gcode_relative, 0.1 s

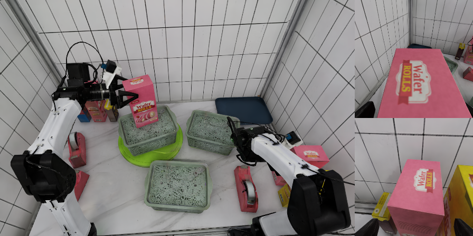R 223 -431 214, 6 -95 -29, -100 -7 1, 85. L 469 139 358, 33 -91 -24, -94 -35 2, 91. Camera -94 -15 818, 66 -2 -75, -6 -100 -2

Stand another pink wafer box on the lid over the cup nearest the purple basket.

T1 G91 G1 X-0.3 Y-5.5 Z-5.5 A0.1 B0.0 C-1.0 S85.9
T2 G91 G1 X-3.9 Y12.1 Z-0.4 A0.3 B0.1 C0.2 S92.2
